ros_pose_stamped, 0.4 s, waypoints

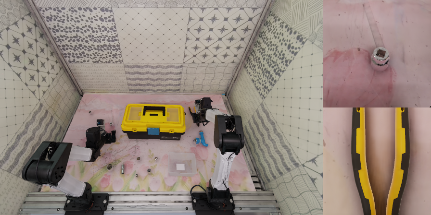R 483 -298 23, 49 8 -87, 14 -99 -1, 29. L 367 282 44, 85 -1 -53, 1 -100 3, 92. Camera -140 -52 873, 65 -1 -76, 0 -100 0
right_pose: {position: {x: 0.4832, y: -0.2981, z: 0.0226}, orientation: {x: -0.964, y: -0.066, z: -0.258, w: 0.022}}
right_gripper: {position: 0.0290}
left_pose: {position: {x: 0.3667, y: 0.2820, z: 0.0438}, orientation: {x: 0.876, y: 0.010, z: 0.483, w: 0.012}}
left_gripper: {position: 0.0924}

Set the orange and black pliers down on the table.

right_pose: {position: {x: 0.4932, y: -0.3042, z: 0.0206}, orientation: {x: -0.957, y: -0.059, z: -0.283, w: 0.018}}
right_gripper: {position: 0.0000}
left_pose: {position: {x: 0.3668, y: 0.2821, z: 0.0439}, orientation: {x: 0.876, y: 0.010, z: 0.483, w: 0.012}}
